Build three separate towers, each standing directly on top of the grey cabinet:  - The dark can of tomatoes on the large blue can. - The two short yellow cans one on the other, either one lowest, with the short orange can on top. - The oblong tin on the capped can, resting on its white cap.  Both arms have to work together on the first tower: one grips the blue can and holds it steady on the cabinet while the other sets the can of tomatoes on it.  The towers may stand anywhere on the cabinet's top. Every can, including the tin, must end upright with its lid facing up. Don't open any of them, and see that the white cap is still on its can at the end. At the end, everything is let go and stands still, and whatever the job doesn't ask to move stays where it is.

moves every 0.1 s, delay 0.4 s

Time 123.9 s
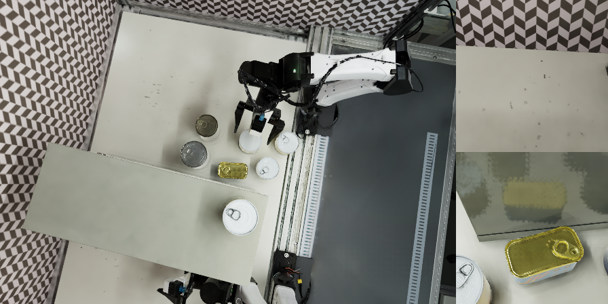C585 R514718280469557424407497535095 L445732178402516510510501599095

R515517503496492494500
R514512502496493494500
R513511501496495493500
R513510501496496492500
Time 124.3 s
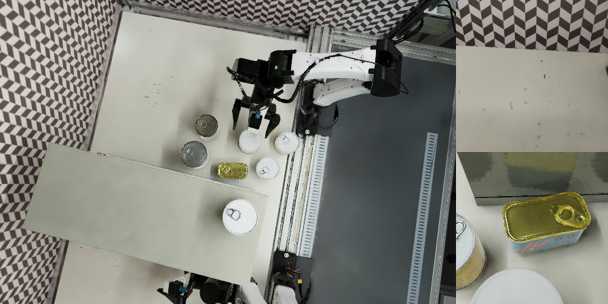C585 R514726284475560424404495528095 L445732178402516510510501599095

R513509500495497492500
R513510501495497491500
R514510500496498491500
R514509500496498490500
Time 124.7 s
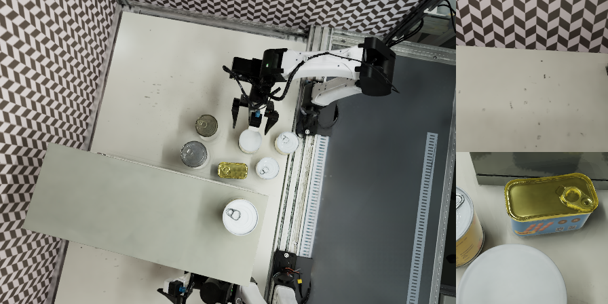C585 R514731287478561424403492522095 L445732178402516510510501599095

R515508499496498490500
R514507499496499490500
R514504498496499490500
R514502497495500490500
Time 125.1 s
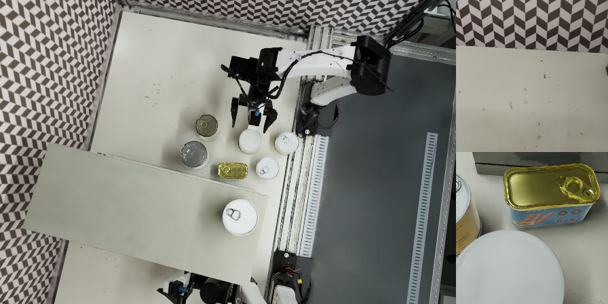C585 R513733288479562424402491519095 L445732178402516510510501599095

R514502497495500489500
R514502497495501489500
R515502497495501489500
R514501496496500490500
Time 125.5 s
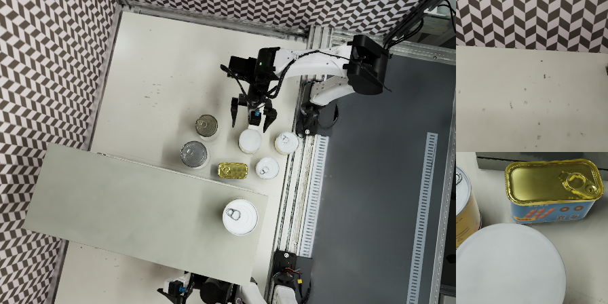C585 R513735289480562424402490518095 L445732178402516510510501599095

R512500496496500492500
R510499496496500493500
R506498497497500496500
R504498497498500498500
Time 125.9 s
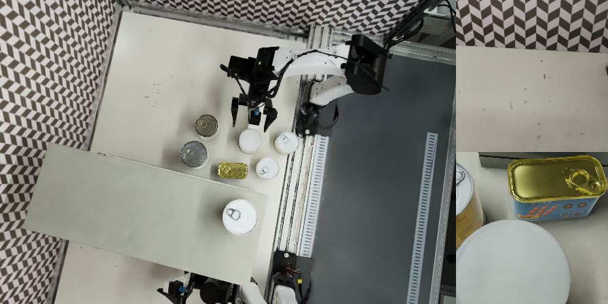C585 R514735289481562424402493519095 L445732178402516510510501599095

R501498498
hold
hold
hold
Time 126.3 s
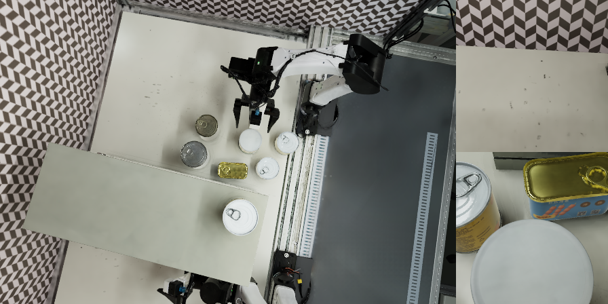C585 R517735288486561422402500518095 L445732178402516510510501599095

hold
hold
R498509493494500502500
R496518486487500503500
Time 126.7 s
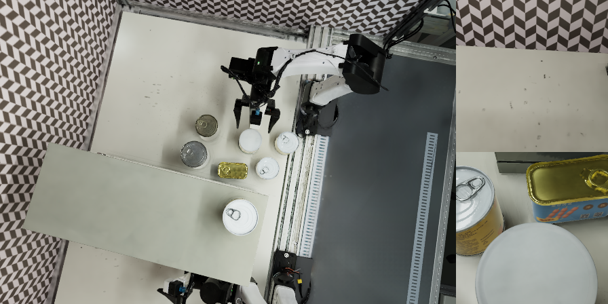C585 R517735288486561422402501519095 L445732178402516510510501599095

R495526481482500504500
R491524480482500506500
R487515484485501509500
R485509487487501510500
R486508489489501509500
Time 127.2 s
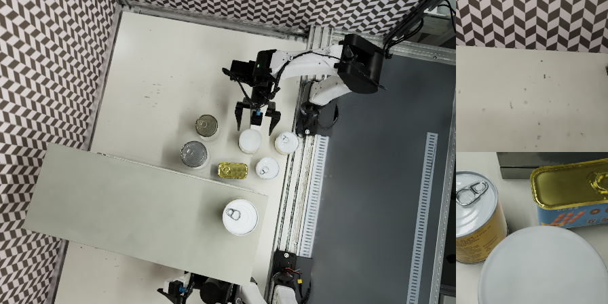C585 R519741285487553416402505519095 L445732178402516510510501599095

R488508490490500507500
R490507491491500506500
R490503493494500506500
R492502494495500505500
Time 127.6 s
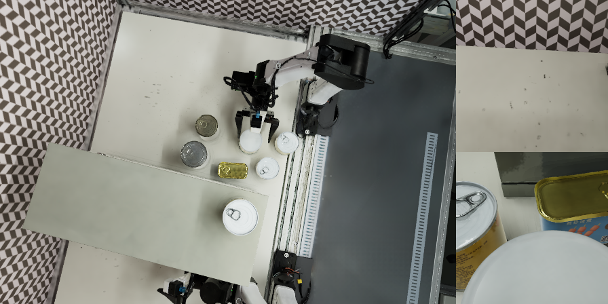C585 R518746280484540410402504519095 L445732178402516510510501599095

R493503494495500505500
R494505494494500503500
R495506493494500503500
R493503495495500503500
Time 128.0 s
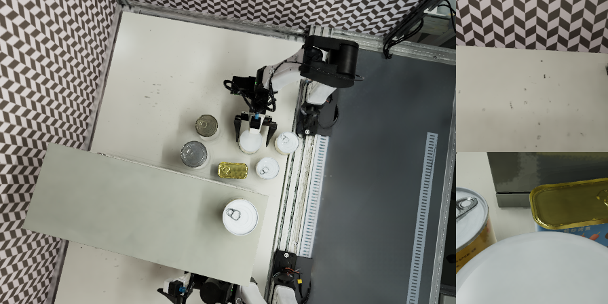C585 R517749278483533407402502519095 L445732178402516510510501599095

R493500497497500504500
R493498498498500504500
R496498498
R498499498
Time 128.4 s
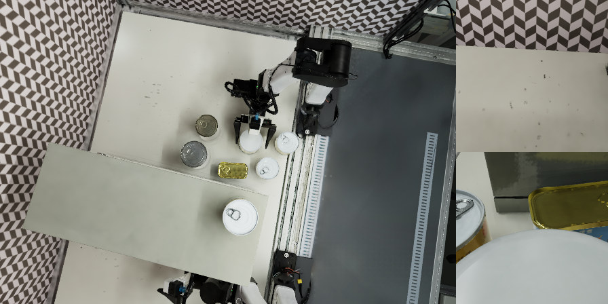C585 R517751276482528406402503520095 L445732178402516510510501599095

R498499498
R498500499
hold
hold
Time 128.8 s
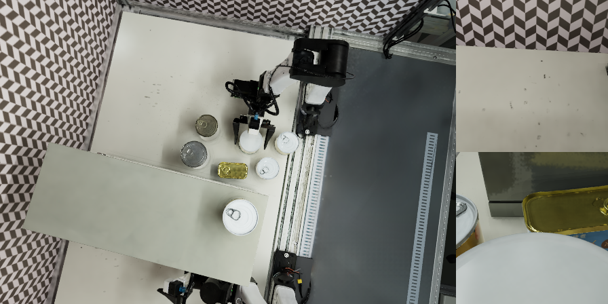C585 R515751276481526405402501520095 L445732178402516510510501599095

hold
hold
hold
R500500500500500500460
